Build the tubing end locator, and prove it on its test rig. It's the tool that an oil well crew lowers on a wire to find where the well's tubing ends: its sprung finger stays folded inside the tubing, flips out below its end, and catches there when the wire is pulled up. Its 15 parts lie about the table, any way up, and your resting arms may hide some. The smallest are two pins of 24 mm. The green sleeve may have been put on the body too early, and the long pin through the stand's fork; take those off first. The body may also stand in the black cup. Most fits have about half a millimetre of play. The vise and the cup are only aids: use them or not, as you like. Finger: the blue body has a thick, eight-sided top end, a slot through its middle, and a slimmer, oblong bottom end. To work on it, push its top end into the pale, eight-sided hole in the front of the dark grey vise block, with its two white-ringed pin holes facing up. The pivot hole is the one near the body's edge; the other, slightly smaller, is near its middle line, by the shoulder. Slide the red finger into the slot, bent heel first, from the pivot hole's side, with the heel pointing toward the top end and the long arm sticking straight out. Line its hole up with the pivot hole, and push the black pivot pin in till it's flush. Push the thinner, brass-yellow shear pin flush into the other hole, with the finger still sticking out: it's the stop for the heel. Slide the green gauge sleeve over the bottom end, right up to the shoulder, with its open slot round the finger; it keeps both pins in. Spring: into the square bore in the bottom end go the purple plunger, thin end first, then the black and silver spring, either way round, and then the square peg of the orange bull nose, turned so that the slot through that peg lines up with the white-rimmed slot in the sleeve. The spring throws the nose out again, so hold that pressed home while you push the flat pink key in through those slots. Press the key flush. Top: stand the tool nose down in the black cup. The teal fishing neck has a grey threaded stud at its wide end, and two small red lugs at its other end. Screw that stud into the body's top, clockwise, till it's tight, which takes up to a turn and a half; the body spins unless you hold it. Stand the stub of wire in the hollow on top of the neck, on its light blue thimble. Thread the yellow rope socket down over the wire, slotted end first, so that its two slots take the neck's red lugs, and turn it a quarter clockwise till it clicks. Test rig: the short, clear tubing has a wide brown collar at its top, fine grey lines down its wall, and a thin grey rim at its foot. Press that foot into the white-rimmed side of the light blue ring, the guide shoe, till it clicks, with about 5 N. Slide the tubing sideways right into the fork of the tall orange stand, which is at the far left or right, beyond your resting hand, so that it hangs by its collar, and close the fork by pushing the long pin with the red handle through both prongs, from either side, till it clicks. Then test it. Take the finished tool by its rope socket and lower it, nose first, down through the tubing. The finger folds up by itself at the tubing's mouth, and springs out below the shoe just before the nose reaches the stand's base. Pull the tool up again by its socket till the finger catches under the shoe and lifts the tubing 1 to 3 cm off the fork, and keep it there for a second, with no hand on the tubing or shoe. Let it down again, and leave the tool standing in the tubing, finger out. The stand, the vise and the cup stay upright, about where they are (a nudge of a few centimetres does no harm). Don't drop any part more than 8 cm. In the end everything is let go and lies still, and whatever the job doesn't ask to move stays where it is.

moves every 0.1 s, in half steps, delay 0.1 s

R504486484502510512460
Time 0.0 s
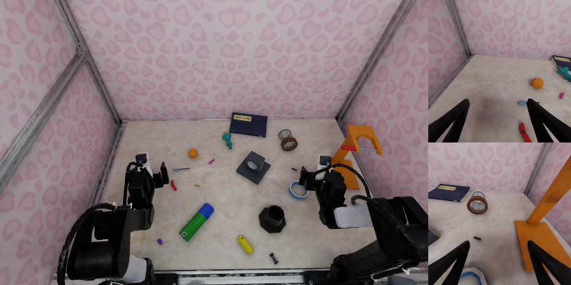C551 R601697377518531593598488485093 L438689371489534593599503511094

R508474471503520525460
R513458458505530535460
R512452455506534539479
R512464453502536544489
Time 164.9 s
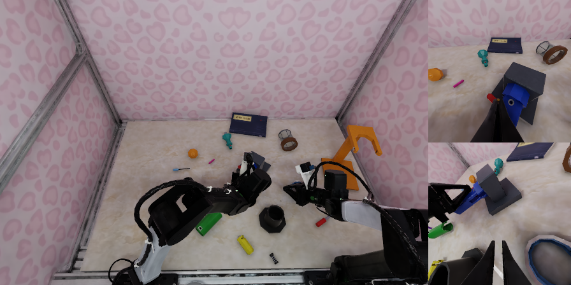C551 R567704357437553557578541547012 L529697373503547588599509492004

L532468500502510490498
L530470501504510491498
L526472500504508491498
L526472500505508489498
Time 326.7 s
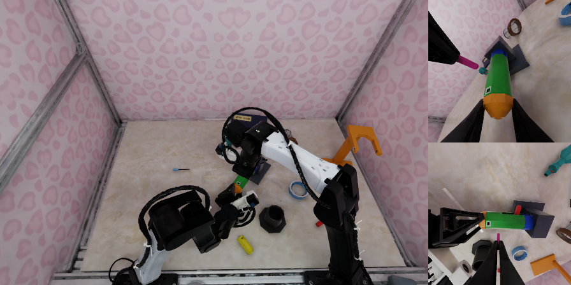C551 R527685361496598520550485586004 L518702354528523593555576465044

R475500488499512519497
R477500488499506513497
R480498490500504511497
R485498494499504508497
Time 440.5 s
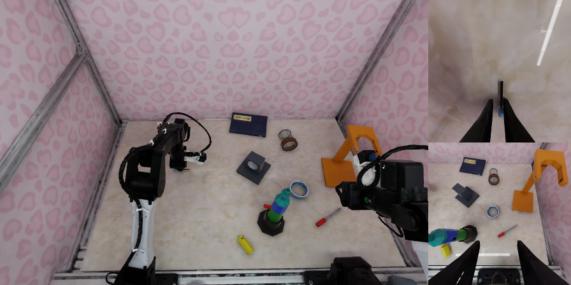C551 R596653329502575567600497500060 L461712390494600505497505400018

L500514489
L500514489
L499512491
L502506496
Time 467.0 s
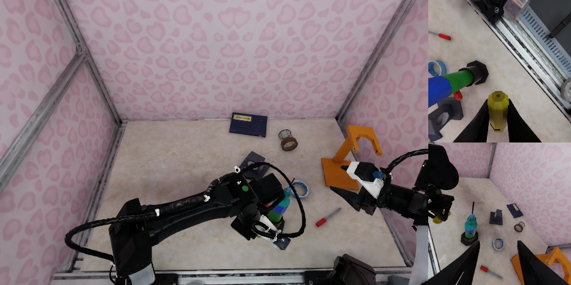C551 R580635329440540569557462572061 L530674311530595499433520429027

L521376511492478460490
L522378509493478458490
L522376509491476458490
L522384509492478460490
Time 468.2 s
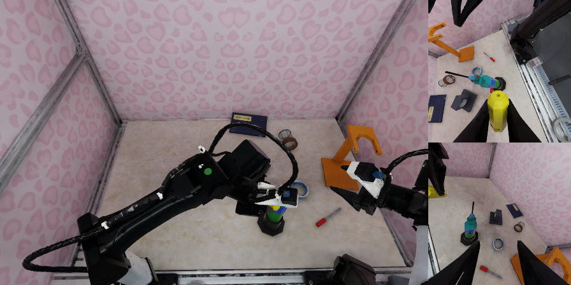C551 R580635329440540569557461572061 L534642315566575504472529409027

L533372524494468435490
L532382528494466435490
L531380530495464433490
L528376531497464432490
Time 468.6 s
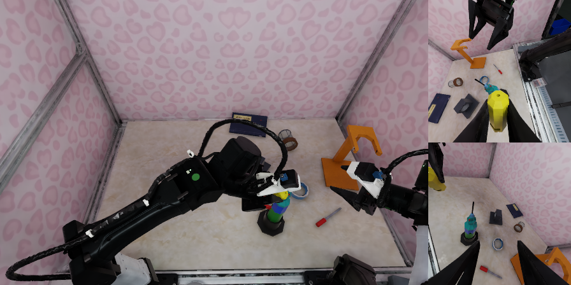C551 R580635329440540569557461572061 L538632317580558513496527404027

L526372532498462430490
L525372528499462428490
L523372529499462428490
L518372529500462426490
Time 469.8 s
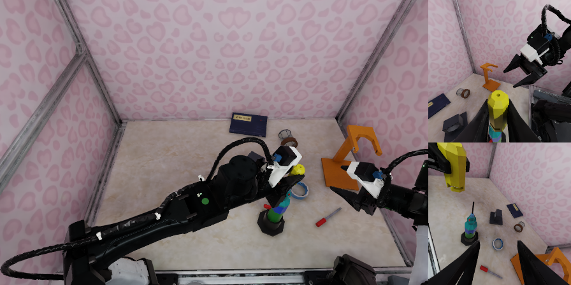C551 R580635329440540569557461572061 L548623324589518541541506409027

L505456519510494476490
L505454519510494476490
L504454521510494476490
L505452519510494476490
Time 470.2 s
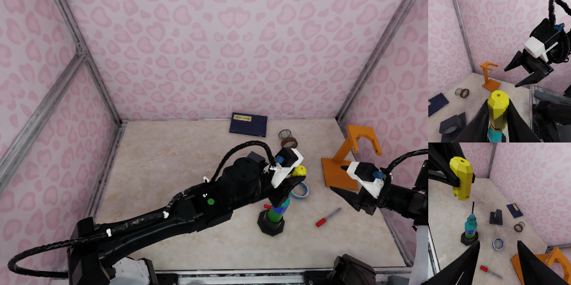C551 R580635329440540569557461572061 L550626326589518541541506409027

L503452519510496476490
L502452516510496476490
L502450516510496476490
L503452514509496478490
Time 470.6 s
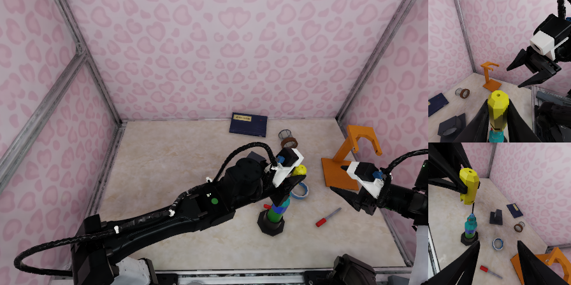C551 R580635329440540569557461572061 L552628328589517542542506409027

L503456514508496480490
L499462513508496481490
L498468510507496483490
L498474510506496485490
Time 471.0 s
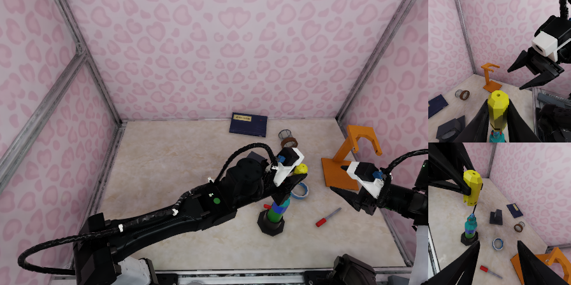C551 R580635329440540569557461572061 L553628328589515543542506410027

L498476510505496487490
L498476510505498489490
L498476510505498489490
L498476510505496489490
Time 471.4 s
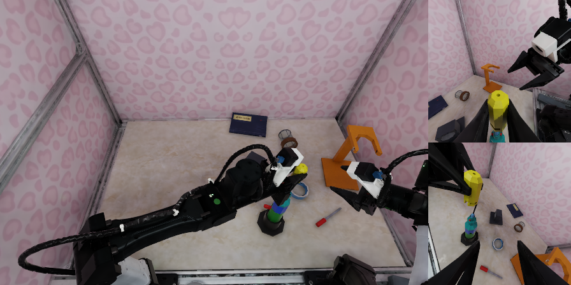C551 R580635329440540569557461572061 L553628329589514543543506410027

L499476508505496489490
L499476508505496489490
L498476506505498489490
L498476506504498491490
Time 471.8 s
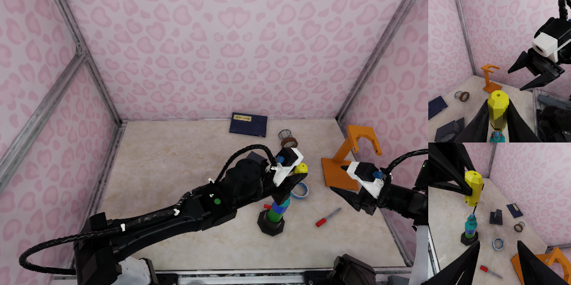C551 R580635329440540569557461572061 L553629329589513543543505410027

L497478503503498493490
L497478501503498493490
L497480501502498494490
L498484499
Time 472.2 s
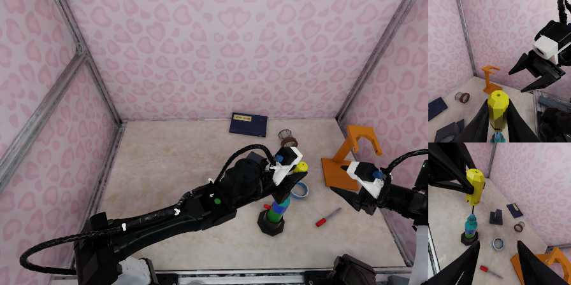C551 R580635329440540569557461572061 L553628329589510543543505410027

L498488499
L498488499
L498490499
L499490497
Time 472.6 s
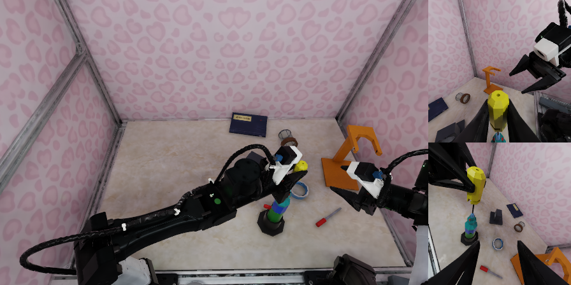C551 R580635329440540569557461572061 L553627330589510544544505410027

L499490497
L498490499
L498490499
L499490497
L499490497
L498490499
L498492499
L498496499
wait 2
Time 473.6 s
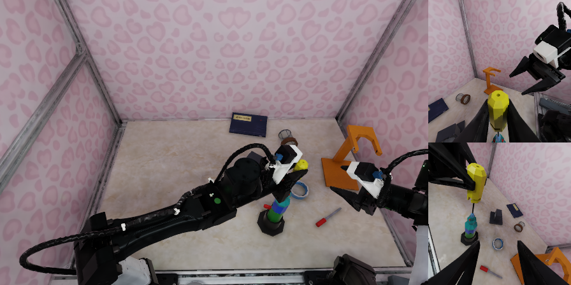C551 R580635329440540569557461572061 L553626330589509545544505410027

L498506499
L500512500
L500520500
L500526500500498500490
L500534500
L500544500
L499550502
L500552500
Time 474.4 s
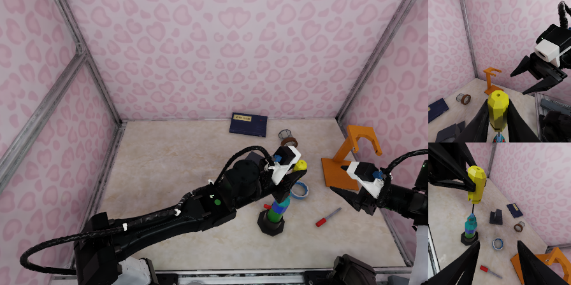C551 R580635329440540569557461572061 L553628330589508545545505411027

L500556500
L500558500
L500554500
L502552501
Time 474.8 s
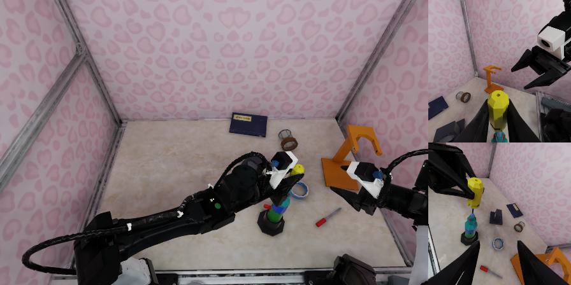C551 R580635329440540569557461572061 L552632330589508546545505411027

L502548501
L504550500
L504552502
L504556502
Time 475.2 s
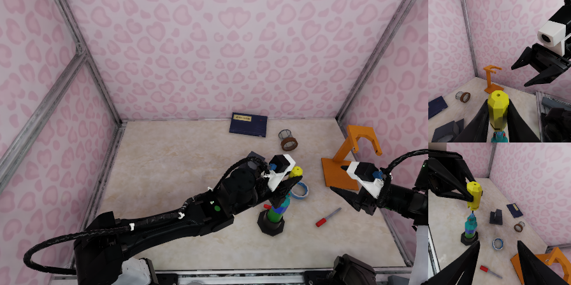C551 R580635329440540569557461572061 L552634330589506546546505411027

L506558500498500506490
L506562500497500507490
L506564502497500507490
L506564500497500507490
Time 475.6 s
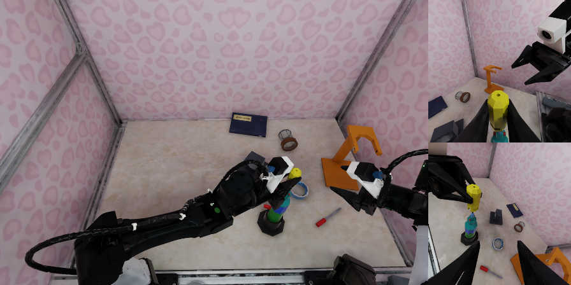C551 R580635329440540569557461572061 L552636330589505546546505411027

L506560500497500507490
L506554500497500507490
L506548500497500507490
L506548500497500507490
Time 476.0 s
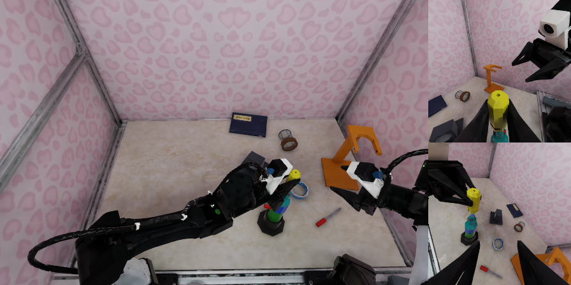C551 R580635329440540569557461572061 L552638330589505546546505411027

L506550500496502509490
L506546500496502509490
L503526499
L501508498
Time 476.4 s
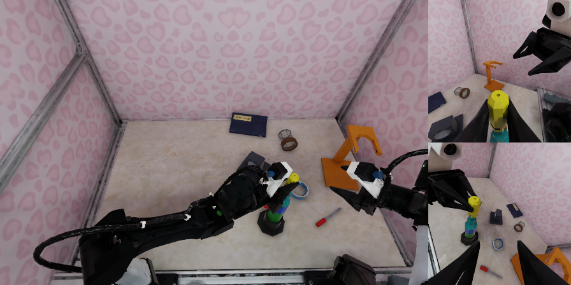C551 R580635329440540569557461572061 L552643330588509546546505411027

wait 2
L499500497
L499502497
L499504497
L499504497
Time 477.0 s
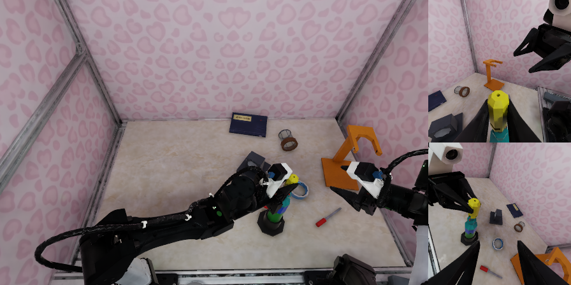C551 R580635329440540569557461572061 L552645330588509546546505411027

L499504497
L501504498499500502490
L501504498
L501506498
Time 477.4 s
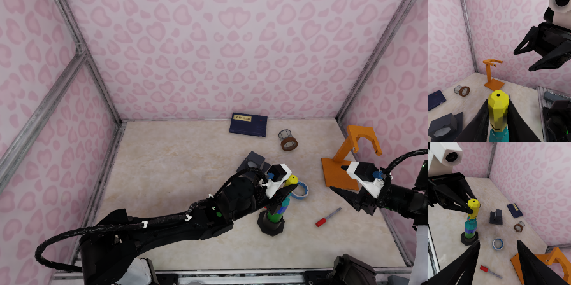C551 R580635329440540569557461572061 L552645330588509546546505411027

L501508498
L501510498
L503512499498500504490
L503512499
L503512499
L503512497
L503512497
L503510497
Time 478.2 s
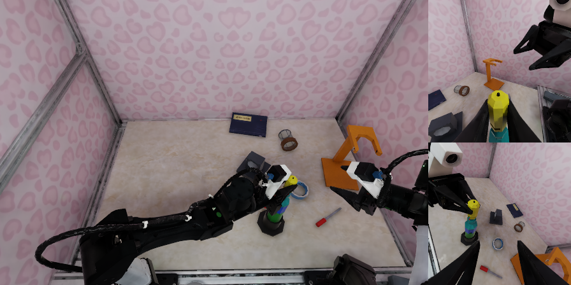C551 R580635329440540569557461572061 L552646330588510546546505411027

L503508499
L503508499
L503508499
L501506498
hold
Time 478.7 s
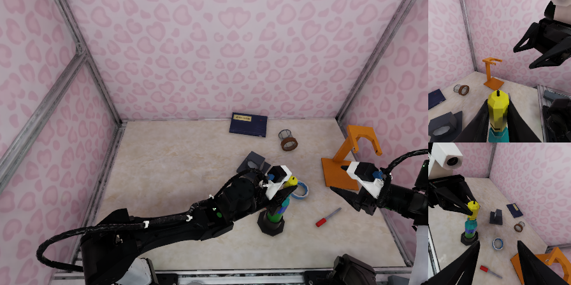C551 R580635329440540569557461572061 L552647330588511546545505411027

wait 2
L500504500
L498506499500502500490
L498508499499502497490
L498508499
L499504502500500494490
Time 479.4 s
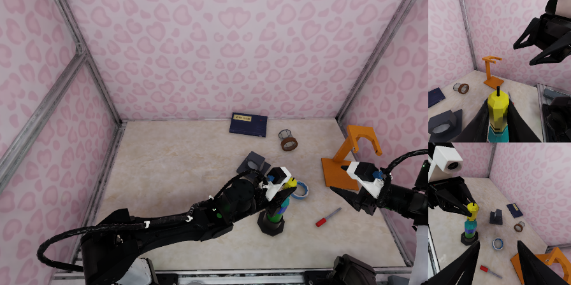C551 R580635329440540569557461572061 L552648330588512546545505411027

L501504503
L501504503
L501504503
L499504502
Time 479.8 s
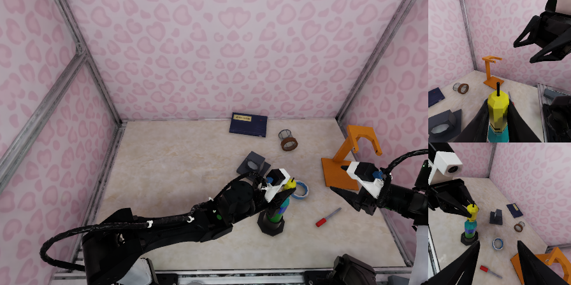C551 R580635329440540569557461572061 L552650329588511546545505411027

L499506502
L499506502
L501506503
L501506503
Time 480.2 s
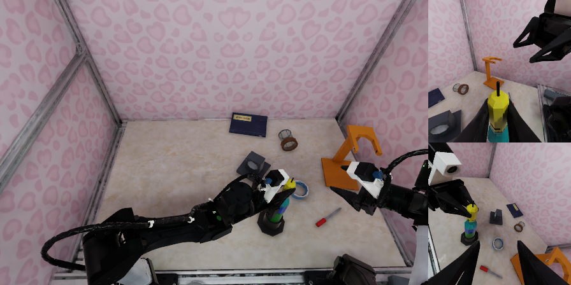C551 R580635329440540569557461572061 L552650329589509546545505411027

L501506503
L501506503
L501506503
L501506503
L499506502
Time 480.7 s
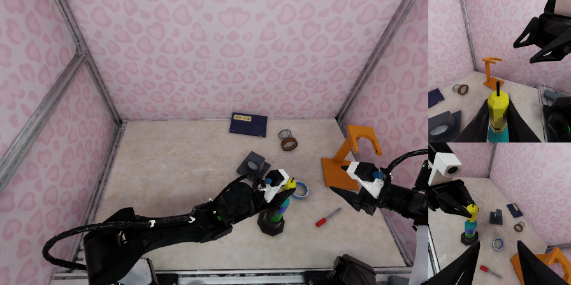C551 R580635329440540569557461572061 L552650330589509546545505411027

L499506502
L499506502
L500506500
L500506500
L500506500
L500506500499500502514
L500506500499502502514
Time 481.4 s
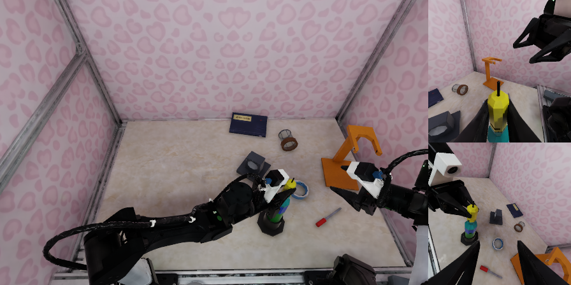C551 R580635329440540569557461572061 L552650329589508545545504411027

L500506500499502502512
hold
L500488500
L500488500
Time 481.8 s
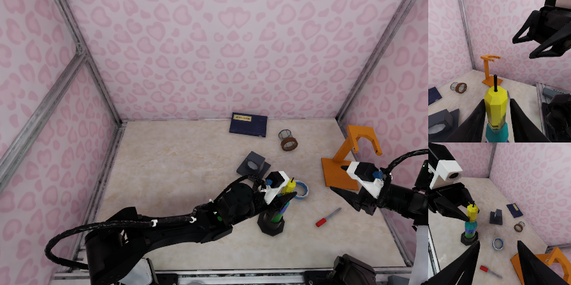C551 R580635329440540569557461572061 L552653329589511544544504410039

L499488502
L500488500
L499488502
L499488502
L500488500
L500488500
L499488502
L499488502
L500488500
L500488500
L500488500
L500490500
L498492499
L498494499
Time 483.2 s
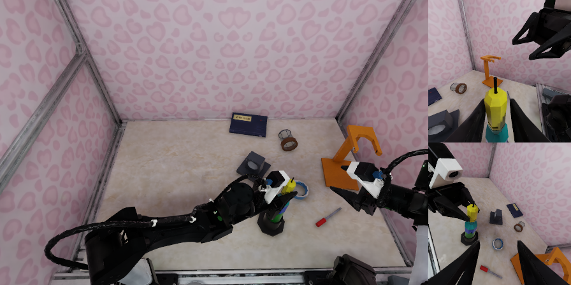C551 R580635329440540569557461572061 L552652329589510544544504410039

L498496499
hold
hold
hold
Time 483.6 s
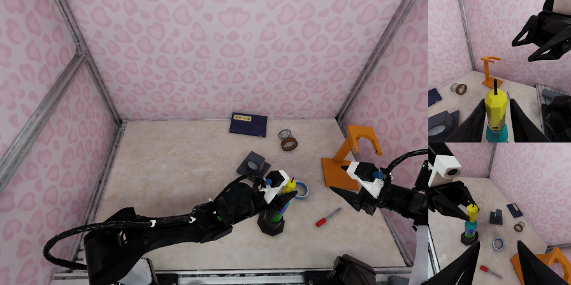C551 R580635329440540569557461572061 L552651329589509544544504410039

R479506498486492497484 L480500492
R460514499474486494484 L460500482
R447518498462482493491 L440502471
R453522505456488491500 L433518468
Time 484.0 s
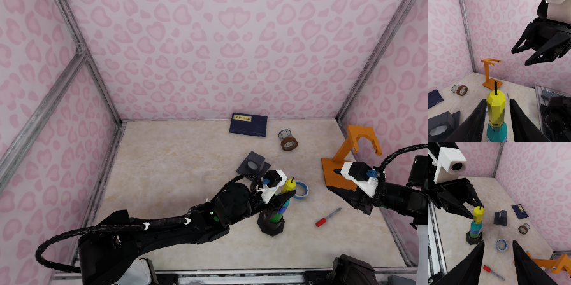C551 R575636327435545561550465579046 L549648327589506544544504410039

R458522509454494490500 L446554478497500507500
R457526506453494489500 L462584487496500509500
R459524501454496490500 L475612492496500509500
R460522497457496489500 L480614492498502506500
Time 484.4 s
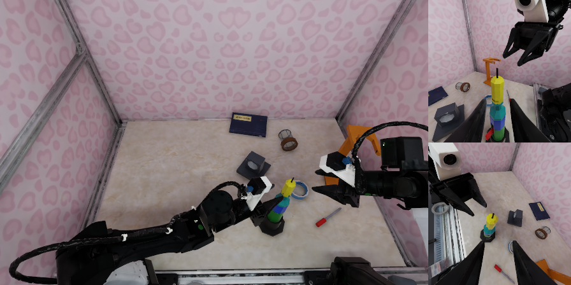C551 R565639327431560541538482591045 L540651324589507544544504410039

R472518495467498491500 L487590495
R487512495479502494500 L489580495
R499504493489504495500 L491566496504502495500
R500498494494504498500 L490566494
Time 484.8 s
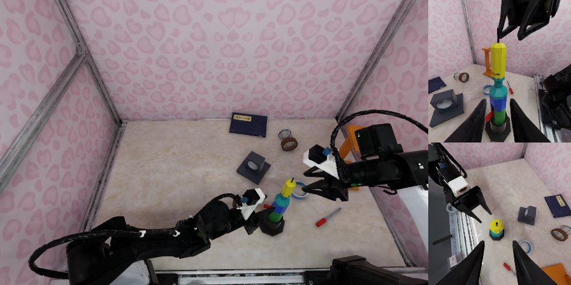C551 R561642327432568528534496594045 L538664323589511544544504410039

R500498496 L491550494
R500500496 L493538497
L493532497504500495500
L493542497
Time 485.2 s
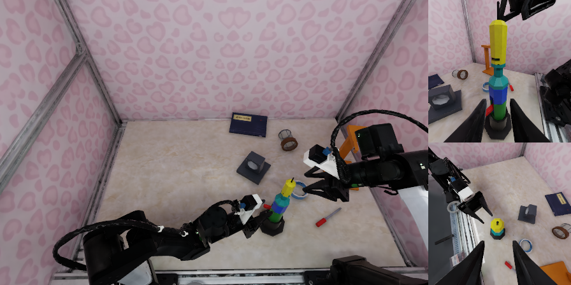C551 R561642327433569528536497593045 L538672323590509544543504410039

L491548496
L491534494
L491530494502500501523
L491532494501500503523
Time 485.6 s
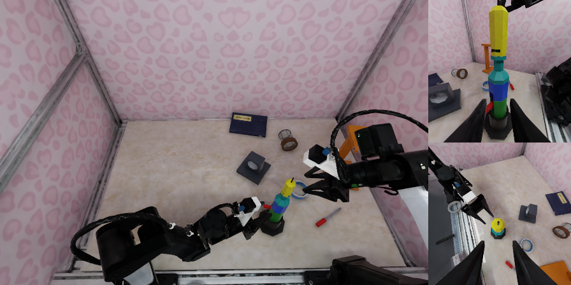C551 R561642326433569527536498593045 L538676323590508544543504410039

L491542494500500504511
L490548494
L490544494
L490536494
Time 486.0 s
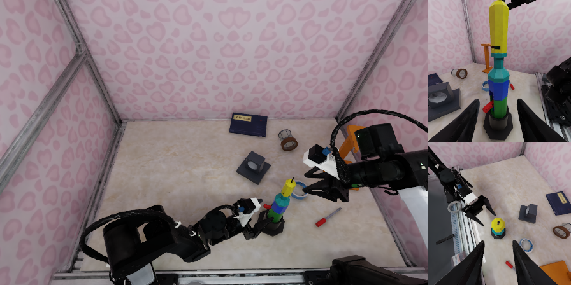C551 R561642326433569527536498593045 L538678323590507544544504410062

L490528494
L490524494
L490528494
L490530494500500506500
